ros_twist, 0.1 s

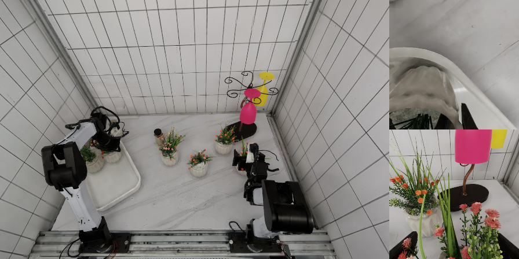R 360 -312 116, 98 5 -19, 4 -100 -5, 93. L 416 348 69, 14 -13 -98, -10 -99 12, 12. Camera -133 -94 862, 65 3 -76, 0 -100 -4

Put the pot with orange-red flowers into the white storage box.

right_twist: {linear: {x: 0.000, y: 0.000, z: 0.000}, angular: {x: 0.00, y: 0.00, z: 0.00}}
right_gripper: {position: 0.093}
left_twist: {linear: {x: 0.006, y: 0.001, z: 0.021}, angular: {x: 0.00, y: 0.00, z: 0.00}}
left_gripper: {position: 0.026}
